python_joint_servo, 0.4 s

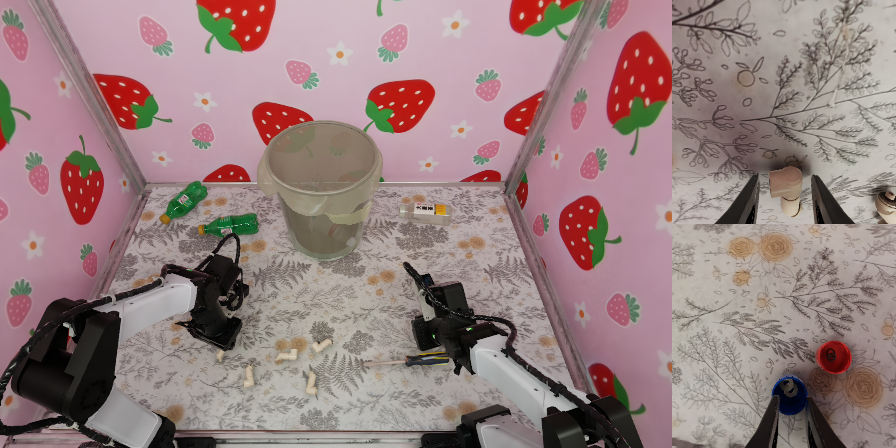R joints 15 63 24 -18 0 -1, 250 -239 43, 54 14 -83, 26 -97 1, 22. L joints -20 91 49 -49 0 4, 227 221 22, -1 0 -100, -41 -91 1, 39. Camera -146 -43 875, 64 0 -76, -1 -100 -1
right.servo_j([0.257, 1.091, 0.413, -0.306, 0.004, -0.011])
right.gripper.move(0.022)
left.servo_j([-0.350, 1.580, 0.850, -0.851, -0.003, 0.068])
left.gripper.move(0.039)

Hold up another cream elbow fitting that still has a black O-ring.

right.servo_j([0.261, 1.034, 0.490, -0.434, 0.000, -0.012])
left.servo_j([-0.370, 1.538, 0.931, -0.970, -0.002, 0.056])
left.gripper.move(0.040)
